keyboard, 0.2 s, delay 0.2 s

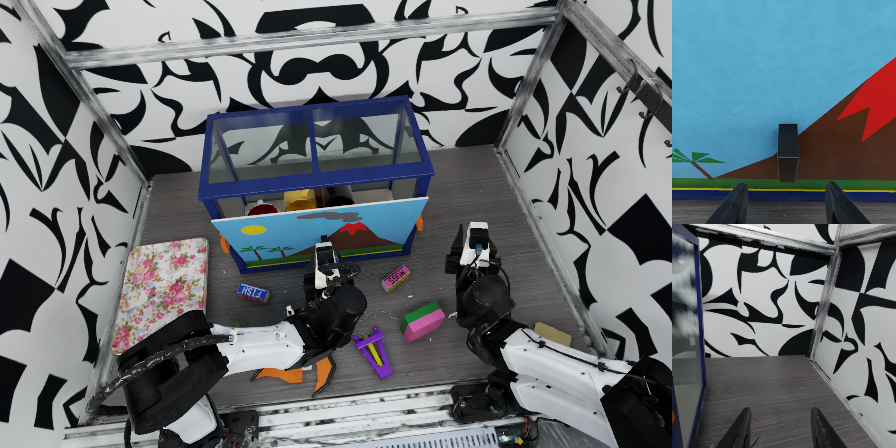R 267 664 421, 18 -6 98, 97 -17 -19, 40. L -42 722 390, -12 19 97, 99 -1 12, 48. Camera 889, -2 83 56, 100 3 0

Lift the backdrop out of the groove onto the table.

L> a1 f2 w11
